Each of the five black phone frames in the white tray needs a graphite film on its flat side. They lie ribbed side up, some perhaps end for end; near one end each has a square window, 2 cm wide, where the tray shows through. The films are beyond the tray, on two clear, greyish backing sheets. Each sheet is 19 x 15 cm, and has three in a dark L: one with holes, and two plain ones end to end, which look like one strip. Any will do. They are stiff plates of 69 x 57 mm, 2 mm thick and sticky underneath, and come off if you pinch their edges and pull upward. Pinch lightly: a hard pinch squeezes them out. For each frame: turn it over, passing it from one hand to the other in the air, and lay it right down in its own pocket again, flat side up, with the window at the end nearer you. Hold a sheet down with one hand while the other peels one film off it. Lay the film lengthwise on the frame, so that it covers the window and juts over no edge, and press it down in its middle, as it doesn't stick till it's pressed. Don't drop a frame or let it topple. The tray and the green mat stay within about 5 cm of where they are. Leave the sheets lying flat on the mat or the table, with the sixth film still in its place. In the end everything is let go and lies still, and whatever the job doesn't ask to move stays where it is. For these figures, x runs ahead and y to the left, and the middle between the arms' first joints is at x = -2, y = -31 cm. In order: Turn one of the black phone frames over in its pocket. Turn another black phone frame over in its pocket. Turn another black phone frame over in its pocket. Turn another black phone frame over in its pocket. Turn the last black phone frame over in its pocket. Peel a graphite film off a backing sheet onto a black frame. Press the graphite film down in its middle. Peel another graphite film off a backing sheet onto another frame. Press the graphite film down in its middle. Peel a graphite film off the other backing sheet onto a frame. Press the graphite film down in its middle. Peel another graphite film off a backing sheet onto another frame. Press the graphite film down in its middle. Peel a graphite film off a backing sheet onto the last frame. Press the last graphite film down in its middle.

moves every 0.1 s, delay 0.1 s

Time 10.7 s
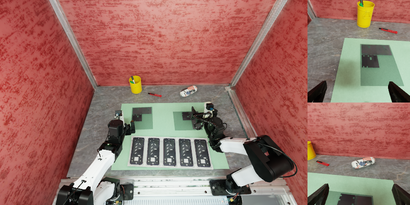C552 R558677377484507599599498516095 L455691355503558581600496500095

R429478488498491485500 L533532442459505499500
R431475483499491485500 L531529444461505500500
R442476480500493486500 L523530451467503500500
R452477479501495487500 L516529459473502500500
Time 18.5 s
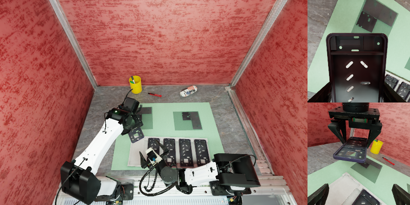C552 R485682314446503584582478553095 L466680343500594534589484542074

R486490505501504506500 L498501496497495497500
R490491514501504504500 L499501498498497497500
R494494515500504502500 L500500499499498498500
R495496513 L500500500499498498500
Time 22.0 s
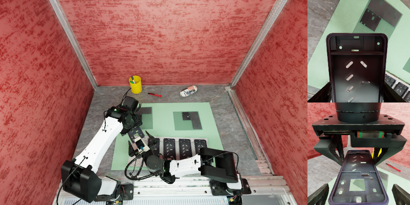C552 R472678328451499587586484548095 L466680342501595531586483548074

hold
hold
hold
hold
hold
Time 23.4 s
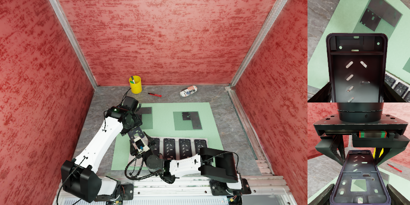C552 R472678328450499586585484550075 L466680342501595531586483548074

R501500500500500500490
R501500500500500500494
R501500500500500500494
R501500500500500500494
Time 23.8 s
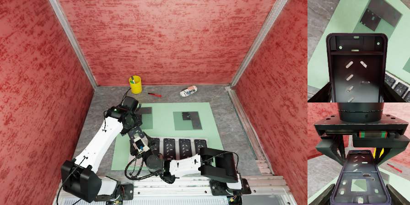C552 R472678328450499586585484550074 L466680342501595531586483548074

R501500500500500500504
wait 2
L500500500501500500521
L500500500501500500521
L500500500500500500514
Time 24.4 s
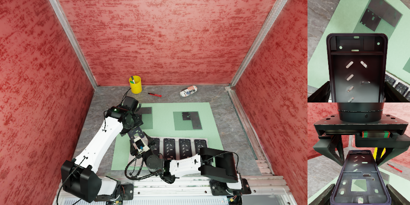C552 R472678328450499586585484550074 L466680342501595531586483548087

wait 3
L500496499
L499491499
R500499499498500504500 L497479498501500499500
R501498500496500507500 L495469496
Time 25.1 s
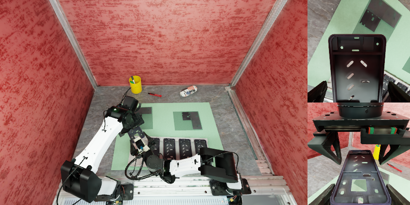C552 R472678328450499586585484550074 L466679343501595532586483549094

R502498500491500516500 L493471492503501493500
R504497500487500524500 L493477489505502488500
R505495500482499534500 L493489484510503478500
R506493500478499541500 L498495484516505469500
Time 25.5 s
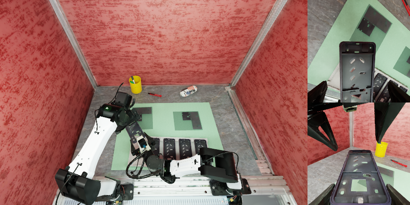C552 R473679328450500586586500550074 L462670342506592538583474550094

R507488501476499547500 L502499488522507462500
R507484501475499550500 L508496495527509458500
R507481500475500552500 L513491500531510456500
R507479500475500553500 L515486501534512456500
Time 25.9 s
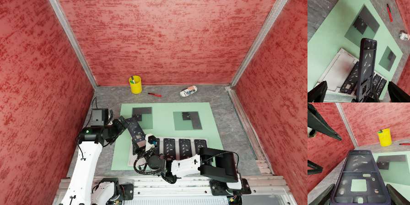C552 R475681328450501587579543545074 L456674336532578553566441547094

R507479500474500553500 L516481502533513460500
R508480500474499552500 L515477501532513465500
R508481500474499552500 L518475503527513474500
R508482500474500552500 L518476503521511482500
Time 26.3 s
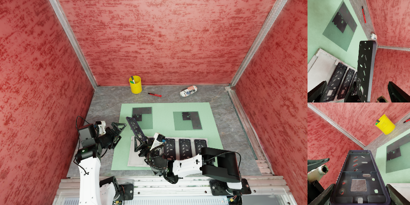C552 R478678329451500587544586525074 L456675336557543569535410527094

R507483500475500551500 L522479506516510489500
R508484500475500551500 L523485508512508494500
R508484500478500546500 L524491508508506496500
R507484501480500541500 L521494508506504498500
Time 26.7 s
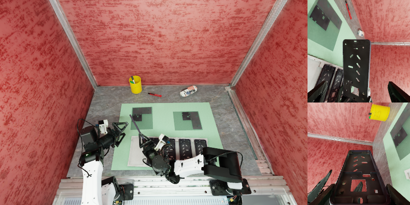C552 R480678329451499587501600501074 L463673338565532569529406516094

R505484501486500531500 L514495508505501499500
R504485501491500522500 L509497507504500499500
R504487500495500514500 L505498505503500499500
R504487500498500509500 L503498503503501499500
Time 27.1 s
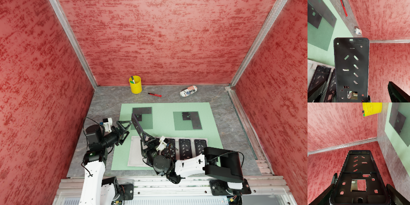C552 R481677329452499587479597489074 L466672340566530569529405514094

R503487500499501506500 L503498501503501499500
R503486501500501504500 L504499499503502499500
R502487501501501503500 L504499499503502499500
R502488500 L504499498503502500500
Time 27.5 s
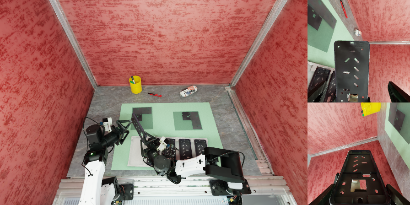C552 R481676329452499587475596487074 L465672340565530570528405514094

R501493500 L504497498503503500500
R500497500 L503497498502502500500
L503497499
L502498498
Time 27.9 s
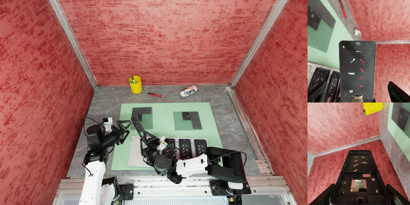C552 R482674329452497587473595488074 L466672340565529570528405513094

L502499499
hold
hold
hold
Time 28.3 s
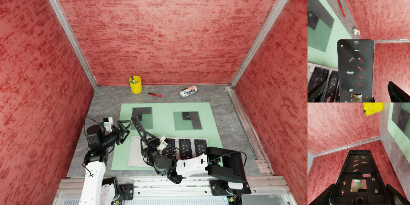C552 R482674329452497588474596488074 L467671340566528570528405512094

hold
L503502500
L506504501500501500500
L511507502500501499500
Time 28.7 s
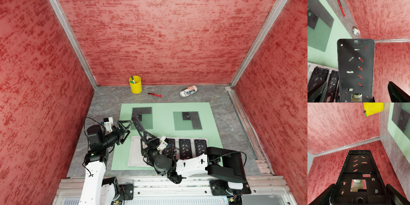C552 R482674329452497588474596489074 L467672340567528569528405511094

L512508505500500499500
L507506506
L505504509
L503503511500496500500
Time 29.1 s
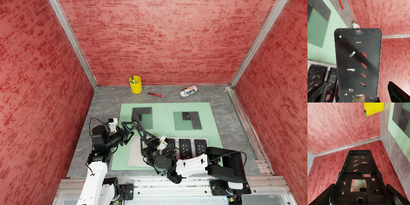C552 R482674329452497588473596489074 L472674339570527566527404510094

L504504510500497500500
L503504510500496500500
L502503509500496501500
L503503509500496501500
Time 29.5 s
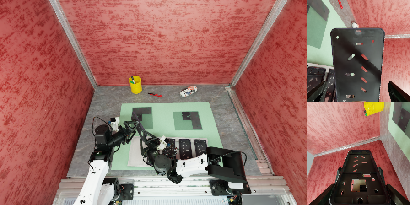C552 R482674329452497588473596489074 L475675341571527566527404510094

L501503509500496501500
L500503509500496500500
L499503508500496500500
L499503507499496500500
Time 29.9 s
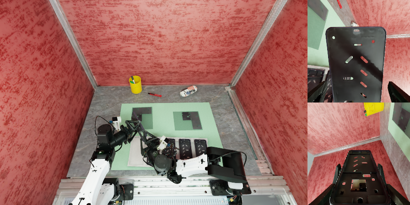C552 R482674329452497588473596489074 L477675342570527566528404509094

L498502506499496500500
L497502505499497500500
L496502504499497501500
L496502504499497501500
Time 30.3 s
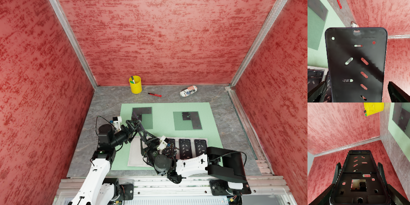C552 R482674329452497588473596489074 L477675342570527566527404510094

L496502504500497501500
L497501504
L498501503
L499500502
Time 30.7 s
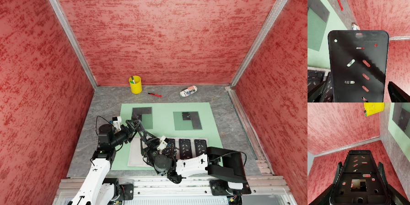C552 R482674329452497588473596489074 L476676343569527567528405511094

hold
hold
hold
hold
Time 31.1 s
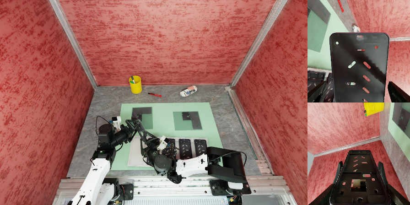C552 R482674329452497588473596489074 L476676344568527568528405511094

hold
hold
L500500499499500499494
L500500499499500499494
L500500499500501500488
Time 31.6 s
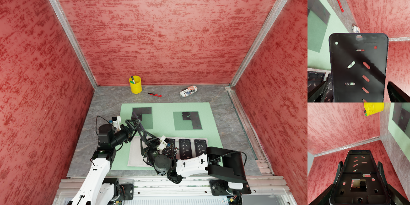C552 R482674329452497588473596489074 L476676344568527568528404511089

L500500499500501500488
L500500499500501500488
L501500499500501500488
L501501499500501500488
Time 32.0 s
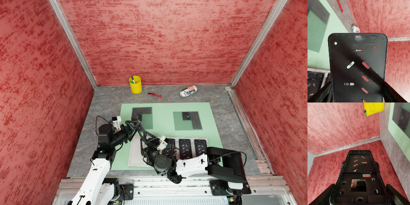C552 R482674329452497588473596489074 L476675344568527568527404510075

L501501499499501500489
L500501499499500500494
L501501499499501500494
L501501499499501500494
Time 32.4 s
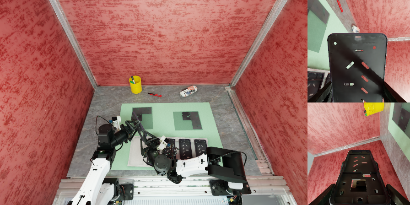C552 R482674329452497588473596489074 L476675344568527568527404510074

L500501499499500500504
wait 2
R500501501499500500521
R500501500500500500521
R500501500500500500514
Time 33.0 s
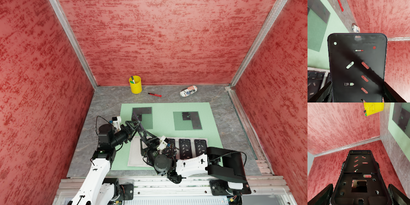C552 R482673329452497588473596488094 L476676343568528567527405513074

L500497502
L499495502503500500500
R500502500 L499495503503499500500
R502502497 L499495503503499500500
R504502494 L500496502
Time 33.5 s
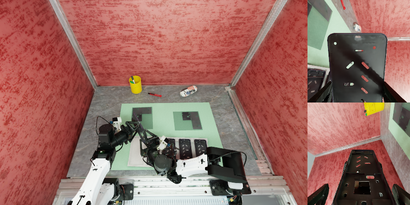C552 R482673329452497588472595488095 L476677343569529567527405513074

R510503485 L499497502
R516503477 L499498502
R522500475501500498500
R525492480502500498500
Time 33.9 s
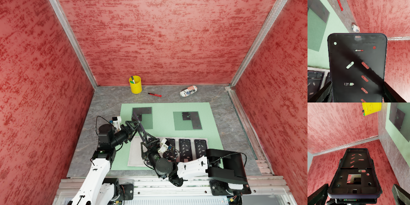C552 R484676323451498587475596488095 L476675343568527568527404510074

R526485506504500493500
R526482529507499487500
R529482554509496480500 L500505498498501504500
R533486569510492473500 L500507496498503507500
